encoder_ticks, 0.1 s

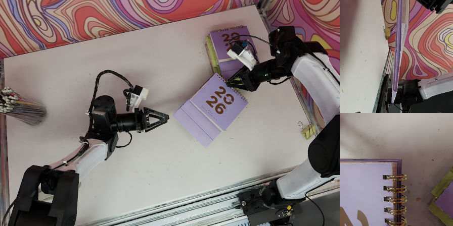R joints -11 108 85 -60 -41 -39, 387 -272 127, 22 63 -75, 55 -72 -44, 15. L joints -26 117 57 38 72 -62, 322 -23 120, -14 -98 -10, -11 -9 99, 59. Camera 142 4 790, 28 -7 -96, -25 -97 0
1919,3282,3014,1360,1581,1602,15,1756,3382,2694,2478,2869,1338,59

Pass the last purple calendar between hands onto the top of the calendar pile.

1919,3282,3014,1360,1581,1602,0,1741,3397,2706,2497,2859,1333,59
